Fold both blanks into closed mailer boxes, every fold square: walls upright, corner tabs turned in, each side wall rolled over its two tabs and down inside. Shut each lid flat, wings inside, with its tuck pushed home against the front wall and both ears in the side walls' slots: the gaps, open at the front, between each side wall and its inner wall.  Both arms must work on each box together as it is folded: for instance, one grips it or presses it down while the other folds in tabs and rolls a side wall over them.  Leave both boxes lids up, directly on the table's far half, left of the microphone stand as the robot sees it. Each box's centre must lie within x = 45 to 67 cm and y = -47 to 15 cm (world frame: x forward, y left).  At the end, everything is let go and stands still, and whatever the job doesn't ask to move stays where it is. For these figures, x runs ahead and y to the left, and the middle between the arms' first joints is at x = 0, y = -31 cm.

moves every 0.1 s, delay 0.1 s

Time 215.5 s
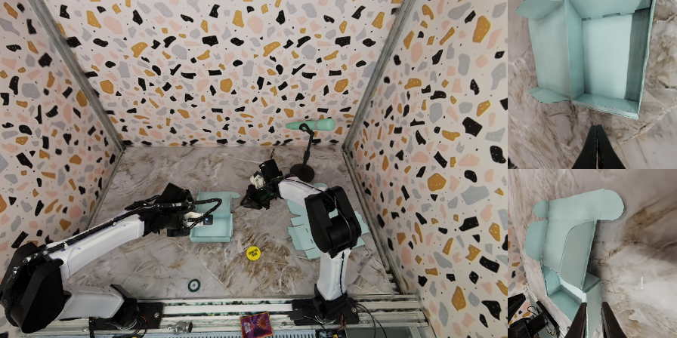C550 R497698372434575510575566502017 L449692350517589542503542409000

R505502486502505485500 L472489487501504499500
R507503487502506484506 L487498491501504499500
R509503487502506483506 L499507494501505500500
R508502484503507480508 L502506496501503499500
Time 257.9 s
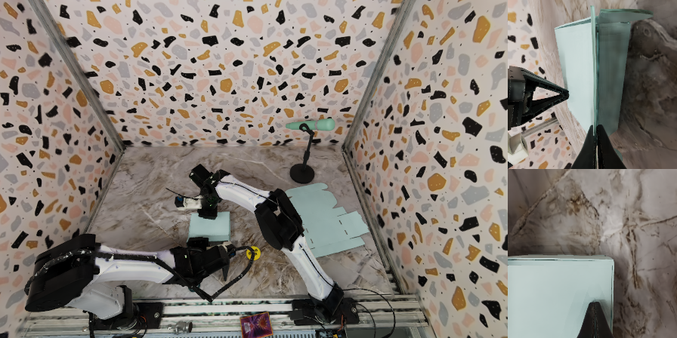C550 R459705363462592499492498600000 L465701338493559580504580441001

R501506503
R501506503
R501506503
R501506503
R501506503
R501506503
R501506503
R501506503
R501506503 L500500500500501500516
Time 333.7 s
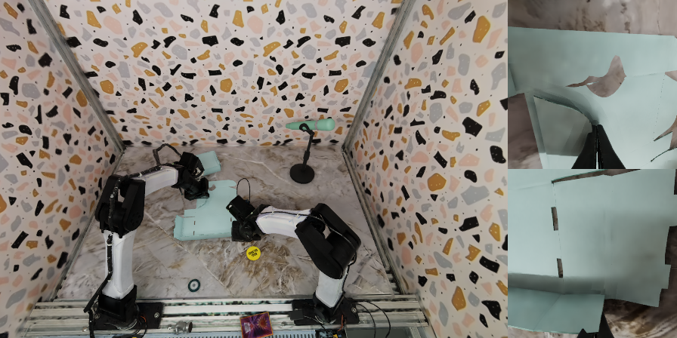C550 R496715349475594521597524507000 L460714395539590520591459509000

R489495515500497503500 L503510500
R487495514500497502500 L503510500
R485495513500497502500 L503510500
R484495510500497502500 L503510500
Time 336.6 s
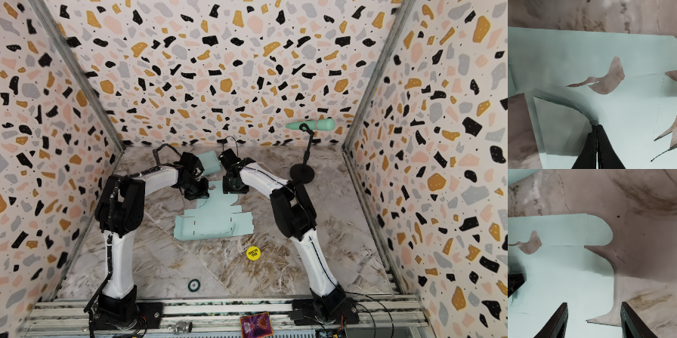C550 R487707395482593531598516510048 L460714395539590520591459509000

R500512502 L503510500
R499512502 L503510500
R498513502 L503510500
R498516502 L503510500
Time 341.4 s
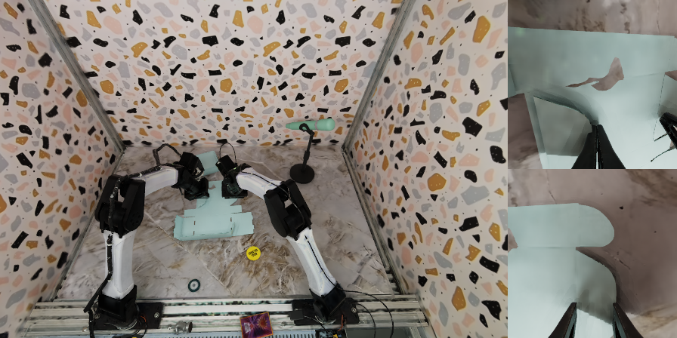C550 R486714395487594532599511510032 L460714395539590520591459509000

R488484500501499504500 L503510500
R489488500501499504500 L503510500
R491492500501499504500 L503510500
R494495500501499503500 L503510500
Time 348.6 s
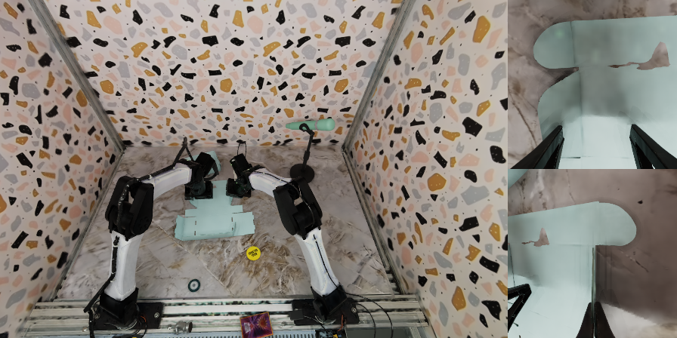C550 R484713395457587525590542509001 L453712391493598521599505511062

R497500500 L500507502
R497500500 L500504502
R498500500 L501502502
L501501502
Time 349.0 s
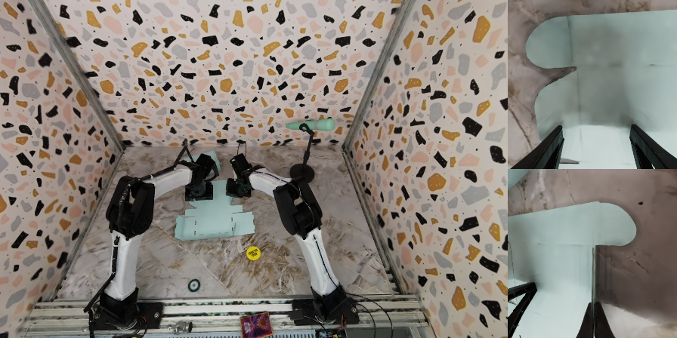C550 R484713395457587525590542509001 L453714391493598521599505511062

L500501502
L500501502
L501501502
L500501501
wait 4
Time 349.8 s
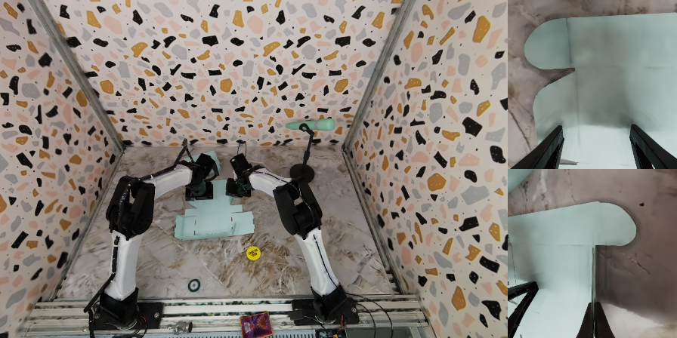C550 R484713395457587525590542509001 L454714391493597522599505511062

hold
R500501499499500500514 L500486500
R500501499499500500512 L500472500
R500501499499500500520 L495469506501500498500
R501502500500500499511 L491470514502500496500
R502502500500500499506 L484479518502500493494
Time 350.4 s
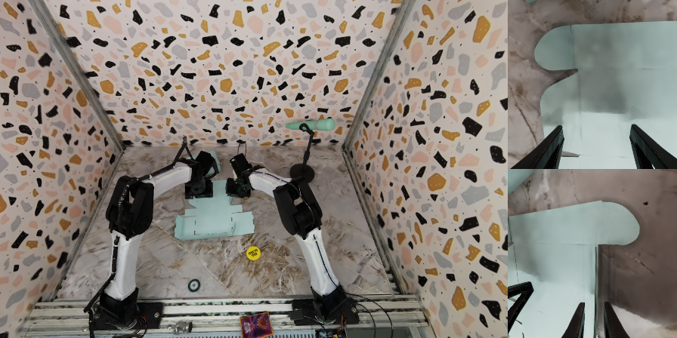C550 R483712395456586525590543509023 L452710393493597522599505513062

R502502500 L483483522502501489494
R507488497 L488486521502503488493
R512474493 L494487521502504487500
R514467491 L501488518503505488500
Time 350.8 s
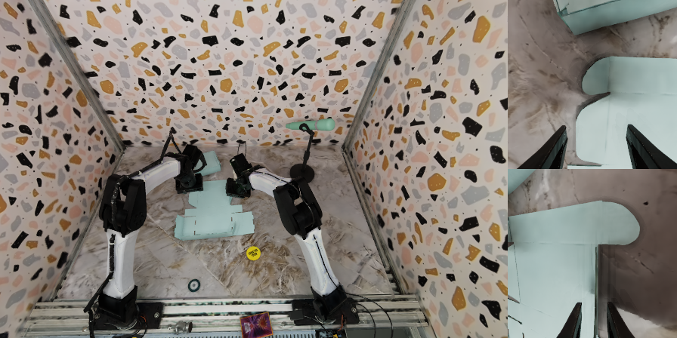C550 R484712394456586524590543509023 L443708399499598522598497517053

R518459490 L501487520503505488500
R520458491 L499486522504505487500
R505478496500500499492 L499486522504504486493
R488498502499500498492 L499486518504504487493
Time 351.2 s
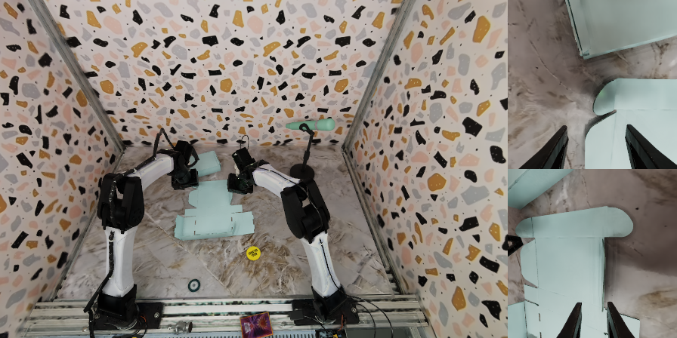C550 R486700393455585527589544510020 L439708404508597523598488517050

R477510505499500497495 L503487514504504488500
R470512510500501497492 L509486511504505491500
R468514508499501496492 L511486509504505493500
R473516508499502496489 L512486508504505494500
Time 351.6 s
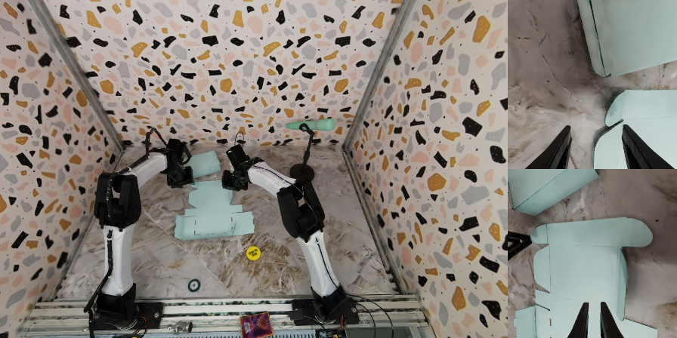C550 R477700396454584527589544512006 L438708406514596523597482518047

R479517509499503496494 L511486507504504495500
R492528504499503496500 L510487507504504496500
R500536502498503496500 L509487507504504496500
R504532500499503496500 L508488506504503497500
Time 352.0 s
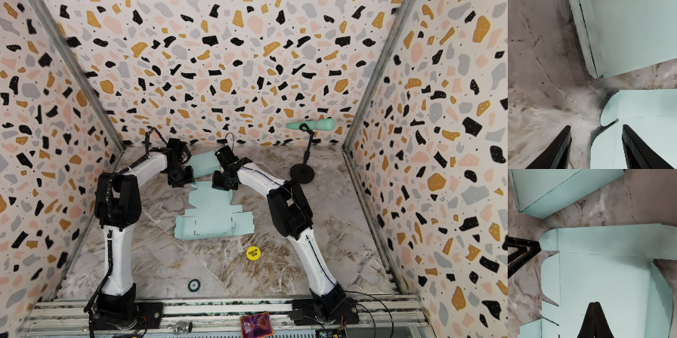C550 R471704397454585528589544512000 L439707407516596524597480516047

R502532501499502497500 L506498504502502498500
R499531503500502497500 L504506503
R498526503 L502507502
R500525502 L501512501
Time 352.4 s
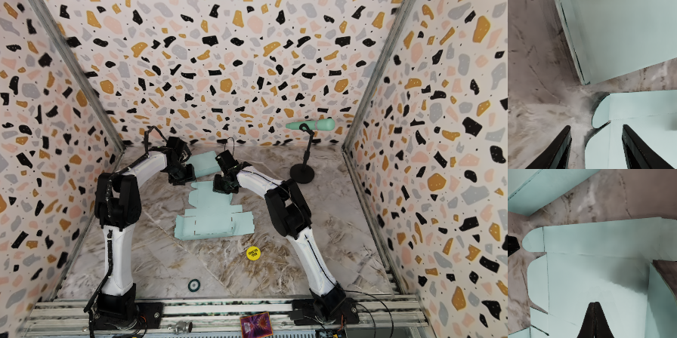C550 R471709397455585528589543511000 L440706408518595526596477514047

R501522500 L501515500
R502521501 L501517499
R503520500 L500517497
R504523499499501497500 L500517495
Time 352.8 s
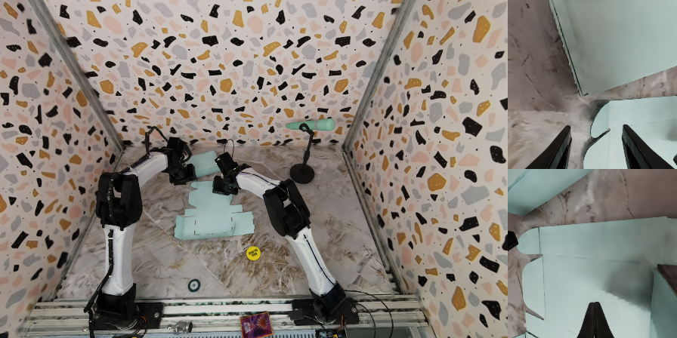C550 R470711397455585529589544511000 L440708410519594527596477513047

R504524499498501497500 L500516494
R504525499499501497500 L500515494
R504524499499501497500 L500515494
R504522499499501497500 L500514494
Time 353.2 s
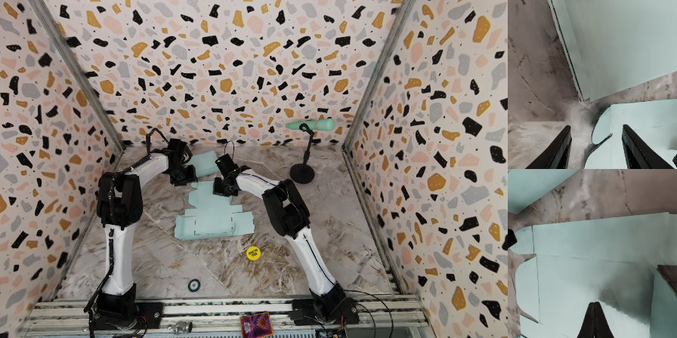C550 R471713397455585528589543511000 L440710410519594528596477513047

R504518500 L500513494
R503516501 L500512493
R504516500 L500511493
R504516500499501497500 L500511493
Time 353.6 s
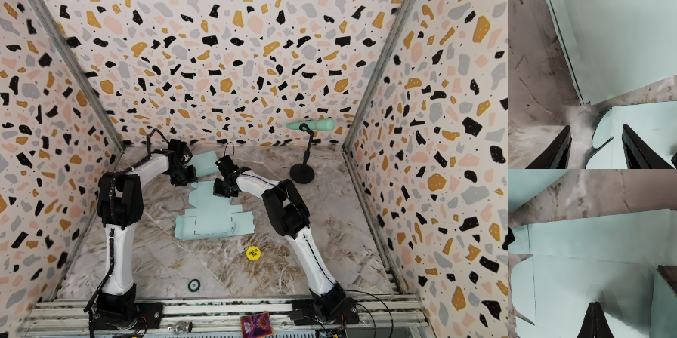C550 R471714397455585528589544511000 L440710410519594528596477513047

R504516500499501497500 L500510493
R504515499499501497500 L500509493
R503512499 L500505496
R503512499 L500502498
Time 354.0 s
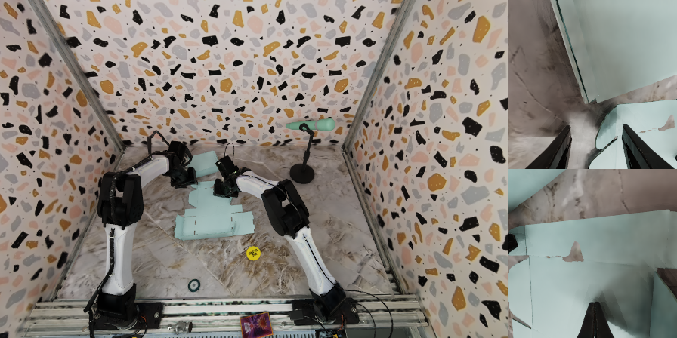C550 R471715397456585529590543511000 L440713408518595525596478514047

R504511498498501498500
R504511498498501498500
R504511497498500498500
R504511497498500497500
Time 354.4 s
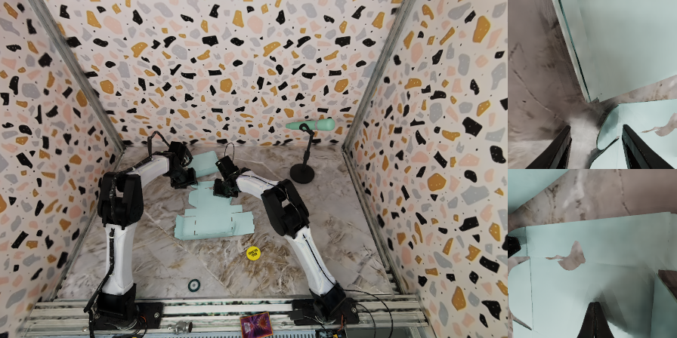C550 R470715398455585529589543511000 L440713408518595525596478514047

R504511497498500497500
R504511497498500497500
R504510497498500497500
R504510497498500497500
R504510497498500497500 L504500500500501500500
R504510497498500497500 L509500501
R504510497498500497500 L512499501501502500500
R504510497498500497500 L515499502
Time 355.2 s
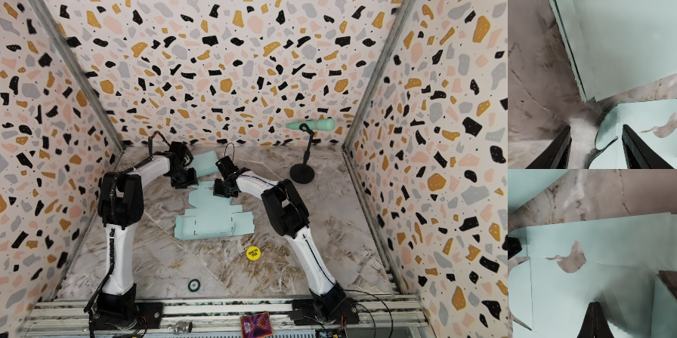C550 R470715398455584529589543511000 L442713408518595525597478513047

R504510497498500497500 L512499503
R504511497498500497500 L508499505
R504511497498500497500 L505496506
R504511497498500497500 L504494505
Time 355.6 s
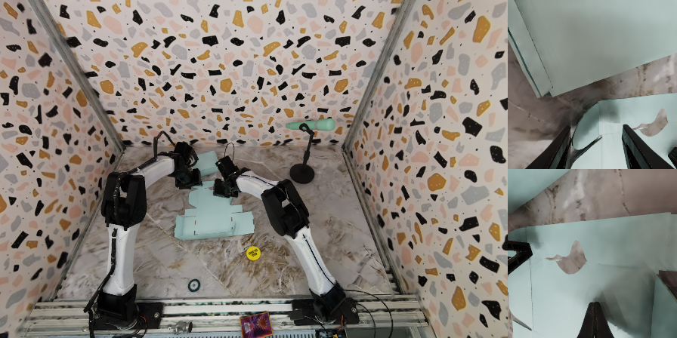C550 R470715398455584529589543511000 L446713408519595525597478511047

R504510497498500497500 L504493504500499499491
R504511497498500497500 L504491503500499499491
R504510497498500497500 L505492504500499499494
R504510497498500497500 L506493504
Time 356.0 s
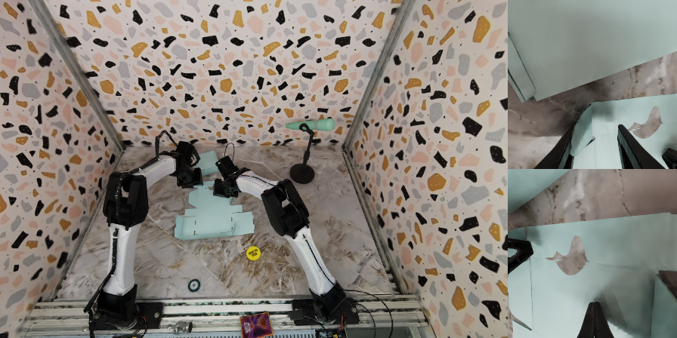C550 R470715398455584529589543511000 L447712409519595525597478510038

R504510497498500497500 L503495503499499503500
R504510497498500497500 L499496502499499507500
R504510497498500497500 L495497502499498510500
R504510497498500497500 L492497501499498511500
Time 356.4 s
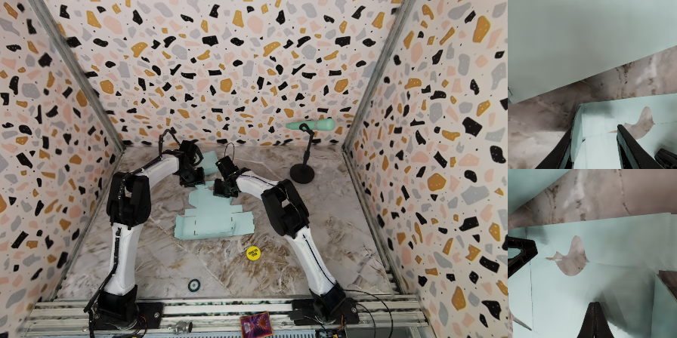C550 R470715398455584529589543511000 L450712409516596525598481509037

R504510497498500497500 L490497501498498512500
R504510497498500497500 L488497501498497513500
R504510497498500497500 L487497501498497513500
R504510497498500497500 L487498499498498513500
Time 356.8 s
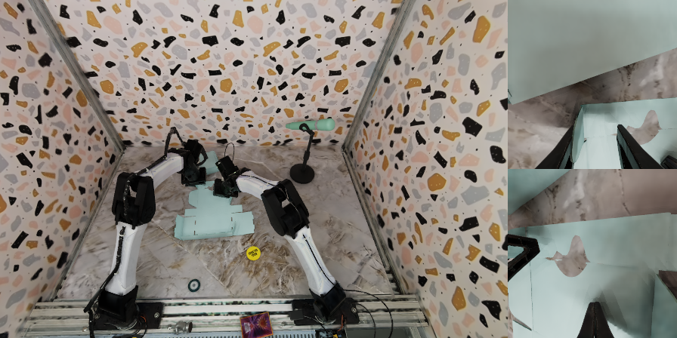C550 R470715398455584529589543511000 L449712409506597524599492510037

R504510497498500497500 L487498499498498514500
R504510497498500497500 L487497499499498514500
R504510497498500497500 L489497499499498511500
R504510497498500497500 L490496499499498507500
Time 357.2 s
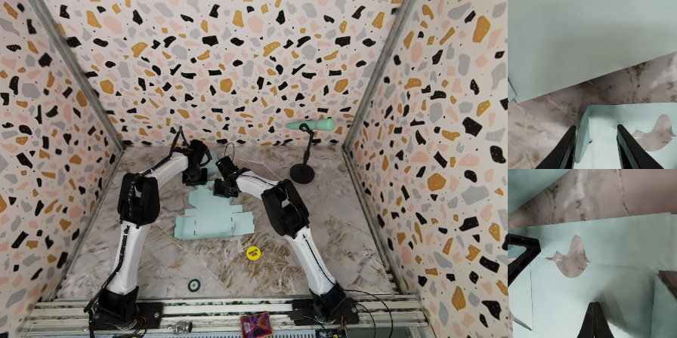C550 R470715398455584529589543511000 L448713409495597522600503509037

R504510497498500497500 L490495501500497505500
R504511497498500497500 L491495502500497503500
R504510497498500497500 L492496502500497503491
R504510497498500497500 L494497502500498502491
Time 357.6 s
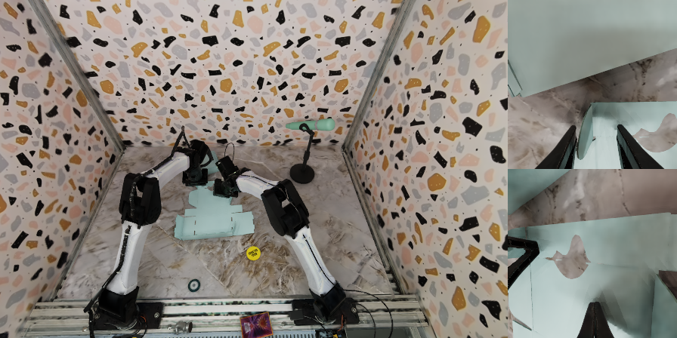C550 R470715398455584529589543511000 L447712409492597522599505510033

R504510497498500497500 L497500501500499501484
R504511497498500497500 L499502500500499501488
R504510497498500497500 L501502500500500500477
R504510497498500497500 L501502500500500500483
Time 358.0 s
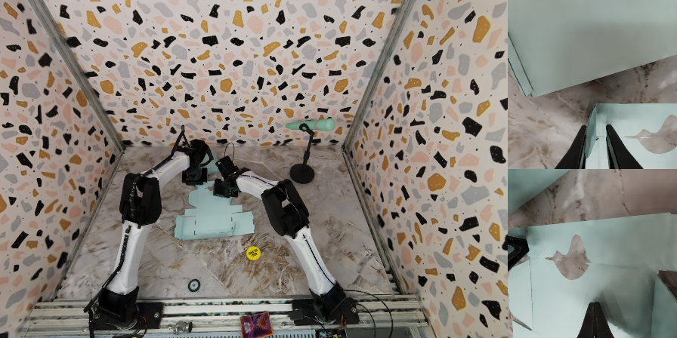C550 R470715398455584529589543511000 L447712409491597522599507511004

R504510497498500497500 L500502500
R504510497498500497500
R504510497498500497500
R504511497498500497500
R504510497498500497500 L501502500500500500514
R504510497498500497500 L501502500500500500512
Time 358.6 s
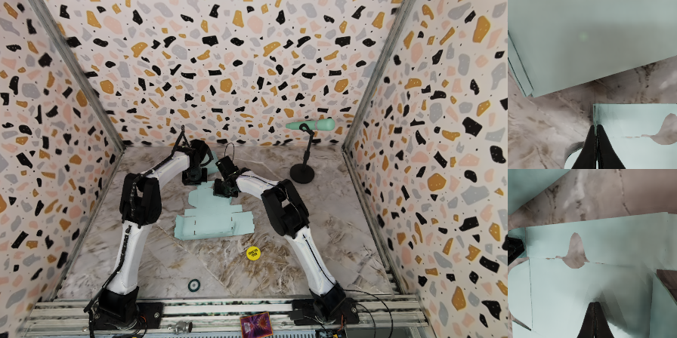C550 R470715398455584530589544511000 L447712409491597522599507511003

R504510497498500497500 L500502500500500500509
R504510497498500497500
R504510497498500497500
R504511497498500497500
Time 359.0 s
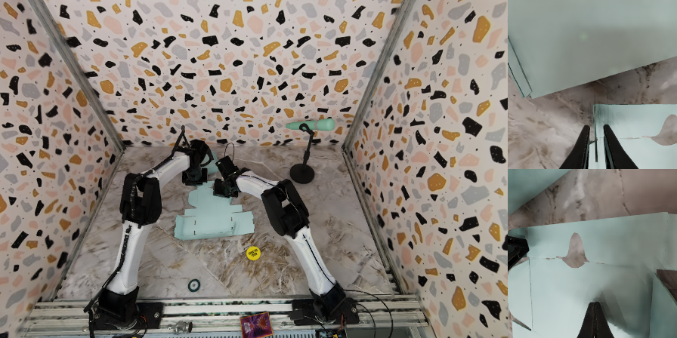C550 R470715398455584530589544511000 L447712409491597522599507511013

R504510497498500497500 L500501500500500500512
R504510497498500497500 L500501499500500500512
R504510497498500497500 L500501499499500500506
R504511497498500497500
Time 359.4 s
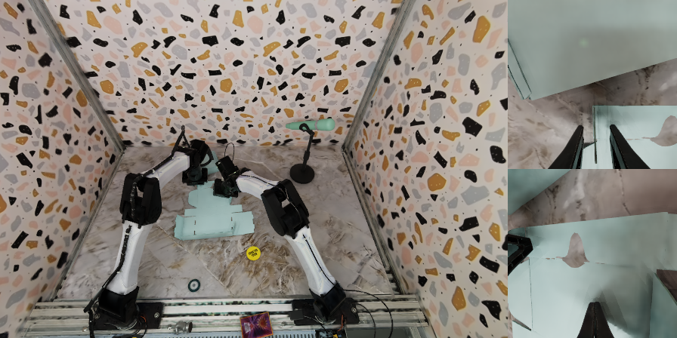C550 R470715398455584530589544511000 L447713409491597522599507511024

R504510497498500497500
R504510497498500497500
R504511497498500497500 L500498500
R504510497498500497500 L501498500
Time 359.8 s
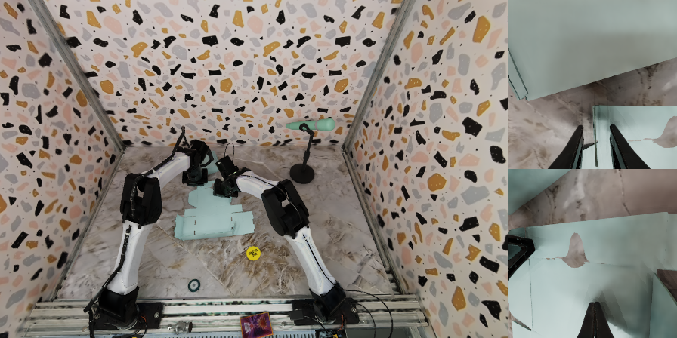C550 R470715398455584530589544511000 L447713409491597521599507511024

R504510497498500497500 L501483501
R504511497498500497500 L501468501
R504510497498500497500 L500463501
R504510497498500497500 L499468498
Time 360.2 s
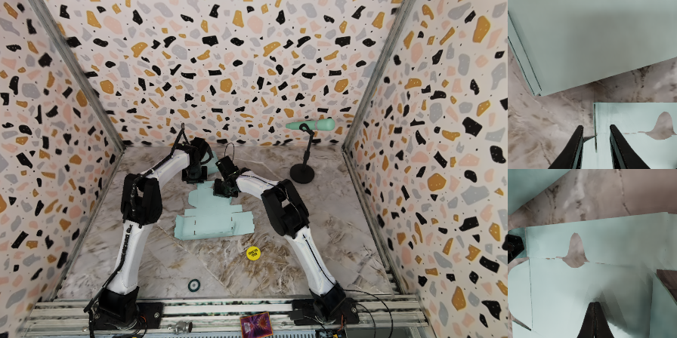C550 R470715398455584530589544511000 L447706411491597523599506511024

R504510497498500497500 L498483494
R504510497498500497500 L498493493
R504510497498500497500 L498487489498500497506
R504510497498500497500 L498477487499500493506
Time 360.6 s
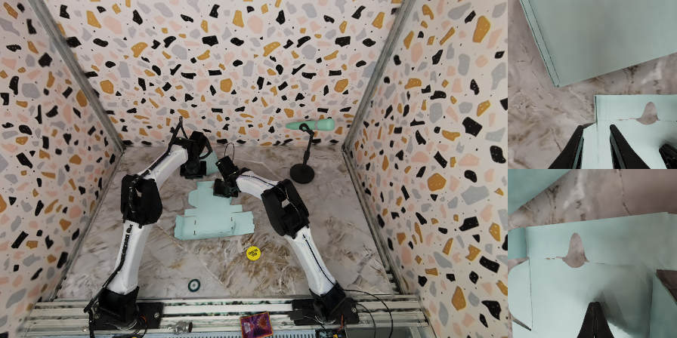C550 R470715398455584530589544511000 L447702410491597522599507511026

R504511497498500497500 L498479483500500489508
R504510497498500497500 L498477482502500486505
R504510497498500497500 L498476485505500485508
R504510497498500497500 L502477492507501484506
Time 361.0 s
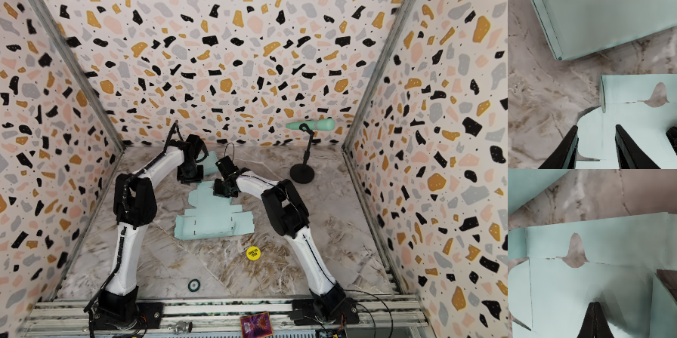C550 R470715398455584530589544511000 L444703402498599515599501512036

R504511497498500497500 L504480493507501483509
R504511497498500497500 L505483493507502483506
R504510497498500497500 L504485491507502484508
R504511497498500497500 L505485492507502484505
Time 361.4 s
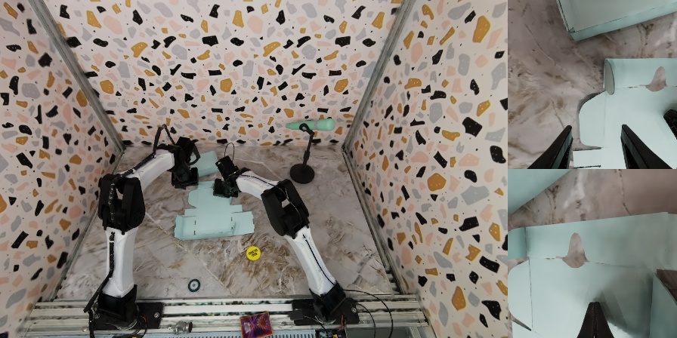C550 R470715398455584530589544511000 L443703397509598516598489514047

R504511497498500497500 L505493490508503488500
R504510497498500497500 L505500488508503491500
R504511497498500497500 L505499492507503493500
R504510497498500497500 L506496498508503494500
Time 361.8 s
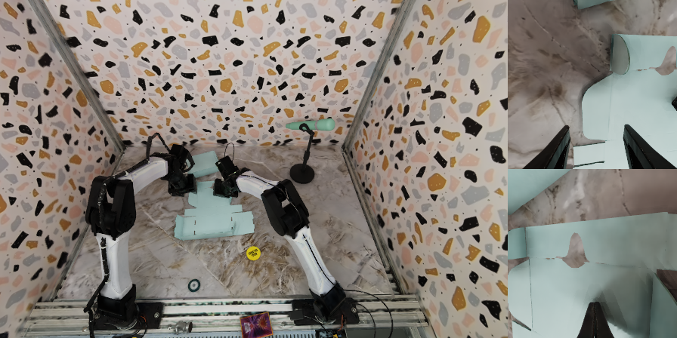C550 R470715398455584530589544511000 L442708390515598515597483515049

R504511497498500497500 L506492502509502495500
R504511497498500497500 L505493501508502495500
R504510497498500497500 L505493503507502495500
R504510497498500497500 L506495506507502496500
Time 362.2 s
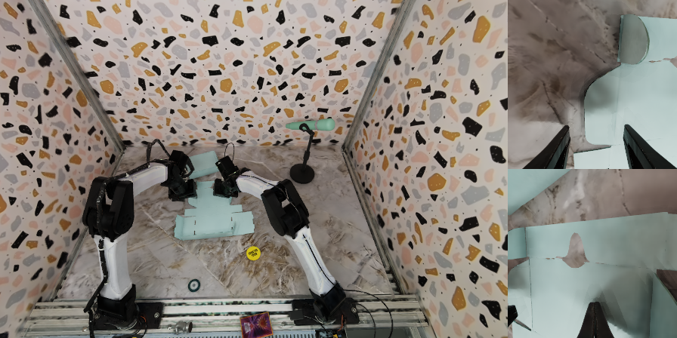C550 R470715398455584530589544511000 L442711389516597517597482514049

R504510497498500497500 L506496505507502496500
R504510497498500497500 L505498504506502496500
R504511497498500497500 L505499502505502496500
R504510497498500497500 L505498503505502496500
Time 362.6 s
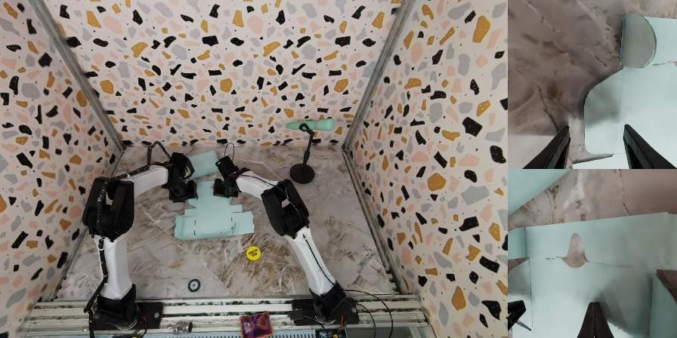C550 R470715398455584530589544511000 L443713390516597519597481514049

R504510497498500497500 L505499503504502497500
R504510497498500497500 L505501502504502497500
R504510497498500497500 L505504502503502497500
R504510497498500497500 L504504501503502497500
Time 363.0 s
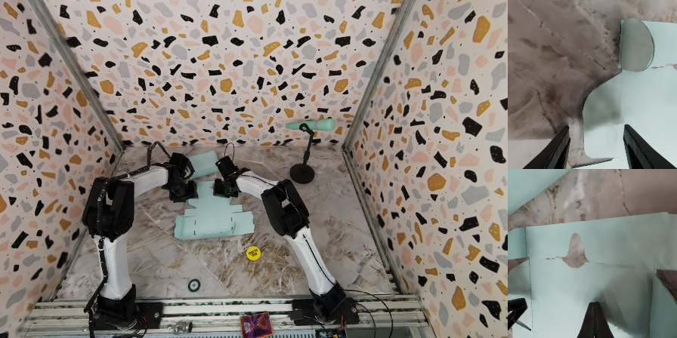C550 R470715398455584530589544511000 L443713391517597520597480514049

R504510497498500497500 L504504500502502497500
R504510497498500497500 L504504499502502497500
R504510497498500497500 L504504499502502497500
R504510497498500497500 L504504499502502497500
R504510497498500497500 L504504499502502497500
R504510497498500497500 L504504499501502497500
R504510497498500497500 L504504499501502497500
R504510497498500497500 L504504499501502497500
R504511497498500497500 L504504499501502497500
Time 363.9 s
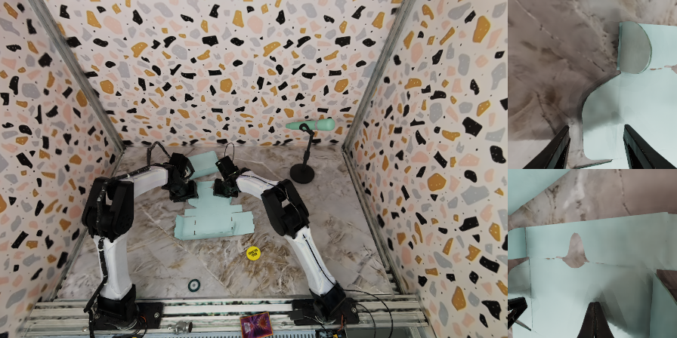C550 R470715398455584530589544511000 L443713391517596521597480513049

R504510497498500497500 L504504499501502497500
R504510497498500497500 L504504499501502497500
R504510497498500497500 L504504499501502497500
R504510497498500497500 L503501500501502497500
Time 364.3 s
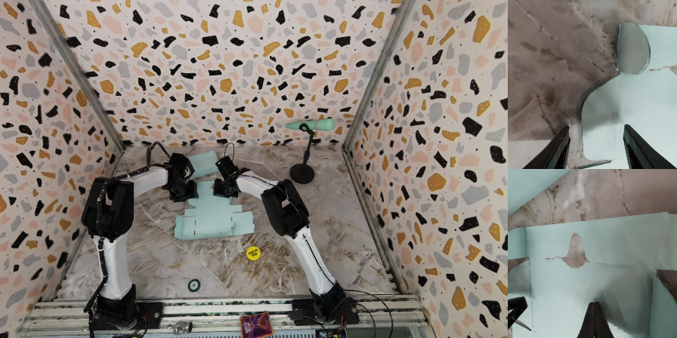C550 R470715398455584530589544511000 L443713391517596522597480513049

R504510497498500497500 L502498502501502498500
R504510497498500497500 L507498502
R504510497498500497500 L511499503
R504510497498500497500 L512496503
R504510497498500497500 L511493504
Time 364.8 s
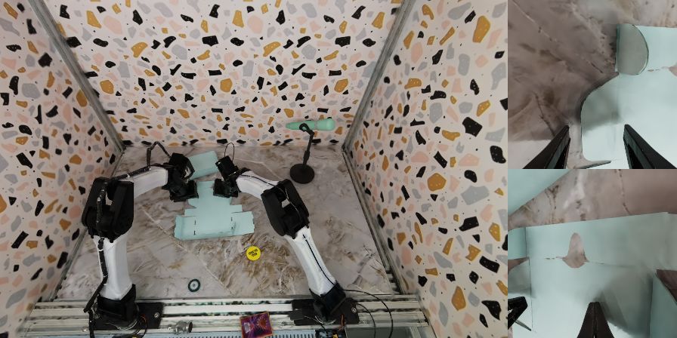C550 R470715398455584530589544511000 L443713391517596522597479513049

R504510497498500497500 L511490503500501498494
R504510497498500497500 L510487502500501498494
R504510497498500497500 L511485502500500498493
R504510497498500497500 L512486501
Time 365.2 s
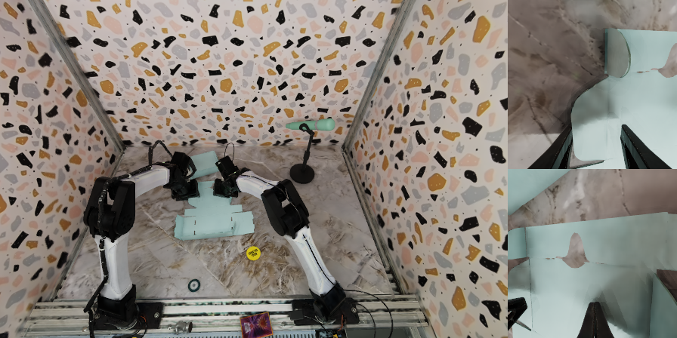C550 R470715398455584530589544511000 L445712392518596522597479512043

R504510497498500497500 L514489501
R504511497498500497500 L514491502
R504510497498500497500 L510494501500501502500
R504510497498500497500 L505496501499500506500
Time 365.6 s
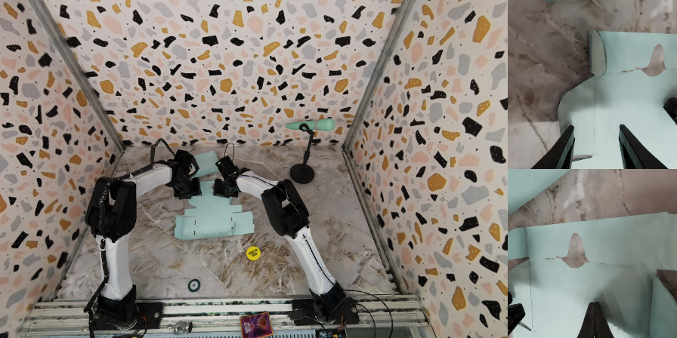C550 R470715398455584530589544511000 L449710392518596522597479512041

R504510497498500497500 L502497501499500509500
R504511497498500497500 L499497501499500511500
R504510497498500497500 L497497500499500512500
R504510497498500497500 L495498499498499513500
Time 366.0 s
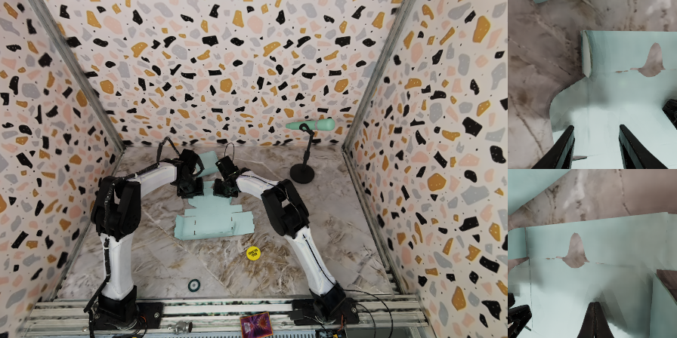C550 R470715398455584530589544511000 L450710393510597521599487511041

R504510497498500497500 L495498499498499513500
R504510497498500497500 L495498499499499513500
R504510497498500497500 L494498498499499513504
R504510497498500497500 L494497498499499514500
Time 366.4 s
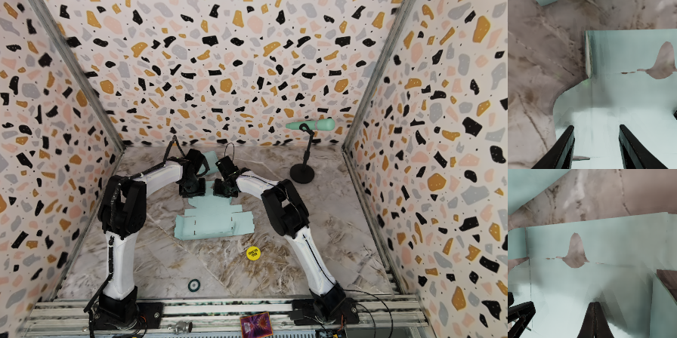C550 R470715398455584530589544511000 L449711392499598519599499511042

R504510497498500497500 L494496500499499514500
R504510497498500497500 L493496499498499514500
R504510497498500497500 L493496498499499510500
R504510497498500497500 L493496497499499507500
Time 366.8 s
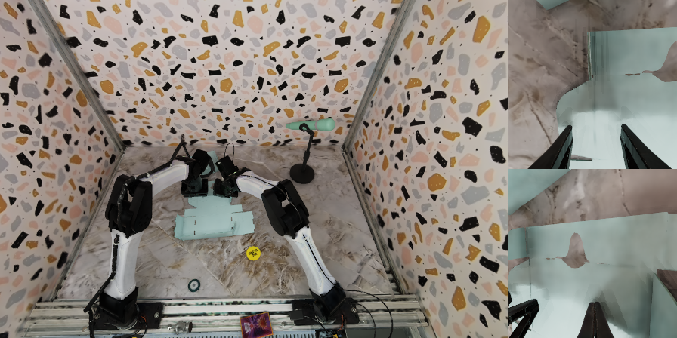C550 R470715398455584530589544511000 L449711393489598518599509511044

R504510497498500497500 L494496498499499505500
R504510497498500497500 L496496499500499504500
R504510497498500497500 L498496500500499503487
R504510497498500497500 L500497500500500502487
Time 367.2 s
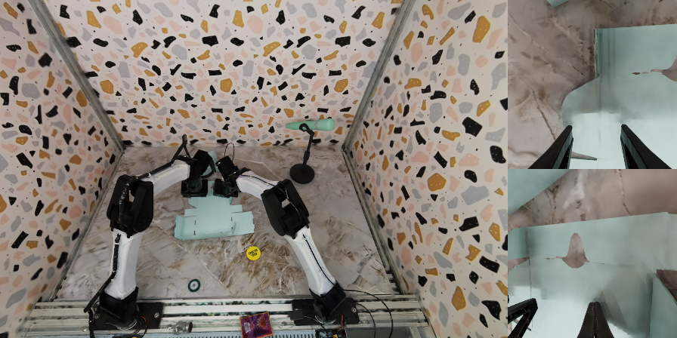C550 R470715398455584530589544511000 L448711392486597518599512511039

R504510497498500497500 L502498500500500501478
R504510497498500497500 L504500500500500501484
R504510497498500497500 L504501500500500501476
R504510497498500497500 L503501500500500501483
